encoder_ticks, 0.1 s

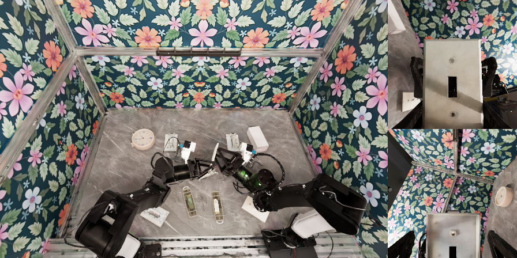R joints 43 86 18 80 -1 79, 280 -41 251, 71 67 23, 30 1 -95, 91. L joints -34 86 30 61 49 -77, 239 -9 237, 12 -99 3, -29 0 96, 66. Camera -108 106 923, 61 -8 -79, -11 -99 2
2535,3022,2258,2962,2041,2952,91,1660,3029,2389,2742,2608,1172,66

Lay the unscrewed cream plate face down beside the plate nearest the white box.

2535,3009,2267,2923,2042,2958,92,1660,3029,2389,2740,2608,1172,25
